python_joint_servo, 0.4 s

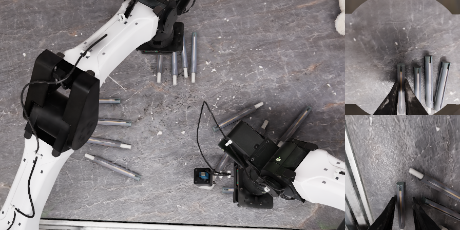R joints 48 80 33 -36 -6 -38, 134 -134 19, 1 15 -99, 100 -7 -1, 34. L joints -32 147 126 -58 -7 -28, 468 32 16, 24 0 -97, -6 -100 -1, 13. Camera 6 13 838, 33 -1 -94, -2 -100 0
right.servo_j([0.833, 1.399, 0.583, -0.636, -0.099, -0.665])
right.gripper.move(0.034)
left.servo_j([-0.565, 2.561, 2.196, -1.012, -0.128, -0.492])
left.gripper.move(0.013)

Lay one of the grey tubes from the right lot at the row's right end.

right.servo_j([0.845, 1.399, 0.562, -0.624, -0.087, -0.656])
right.gripper.move(0.035)
left.servo_j([-0.564, 2.559, 2.180, -1.000, -0.116, -0.493])
left.gripper.move(0.025)
